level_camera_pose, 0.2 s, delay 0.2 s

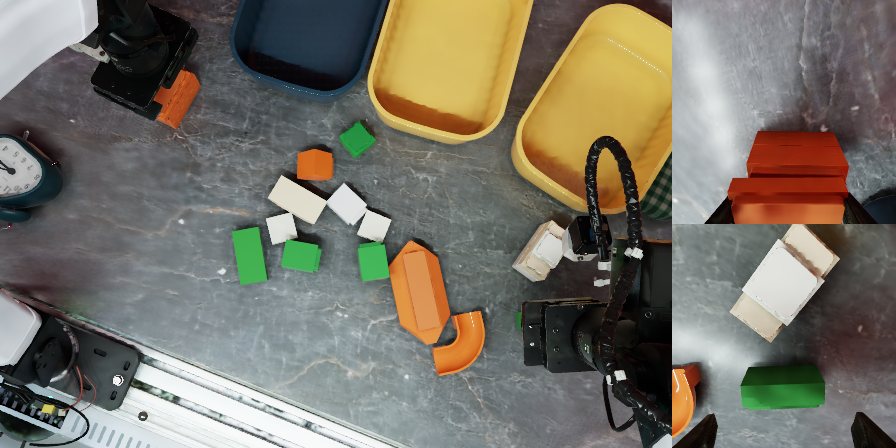R 264 672 -4, 2 98 18, 100 -4 6, 79. L -188 679 261, -1 100 -2, 43 3 90, 62. Camera 743, 2 99 15, 100 -2 0
R566668249502598518600496506079 L453670315499600498543503590062

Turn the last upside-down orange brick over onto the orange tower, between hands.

R566668249502598519600496506079 L453670316499600499543501590022
